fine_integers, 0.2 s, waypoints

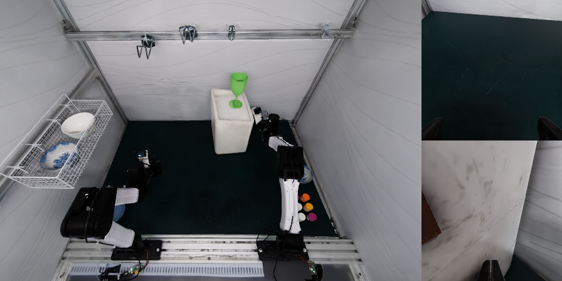R 674 -224 113, 72 69 -13, 69 -72 0, 0. L 390 316 70, 89 7 -44, 10 -99 4, 89. Camera -76 -16 851, 62 1 -79, 0 -100 -1
67406,-22429,11268,-19024,-7664,-16731,0,39050,31600,6969,-26487,-1594,-16470,8920

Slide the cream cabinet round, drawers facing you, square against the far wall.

65957,-14647,10584,-17872,-9032,-15442,0,39052,31601,6973,-26486,-1594,-16471,8920
